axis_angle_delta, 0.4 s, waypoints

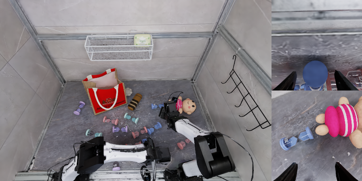R 363 -268 89, 68 -11 -72, -31 -94 -15, 67. L 112 -109 35, 30 2 -95, 3 100 3, 66. Camera -110 -51 897, 64 -1 -77, -2 -100 -1

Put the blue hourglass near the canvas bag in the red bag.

right position: -2.7 1.3 0.0; rotation: 0.37 0.72 -0.59 22.6; gripper: 6.6
left position: 0.4 0.1 -1.5; rotation: -0.39 -0.27 0.88 1.1; gripper: 6.6
